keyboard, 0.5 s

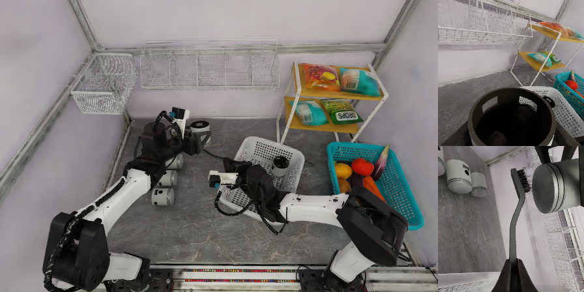R 17 653 461, -53 15 83, 21 -93 31, 8. L -72 563 523, 67 18 72, 74 -26 -62, 65. Camera 852, -1 78 63, 100 2 0

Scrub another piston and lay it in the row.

R> d32 r3 s12 i1 e2 x8 L> f2 x15
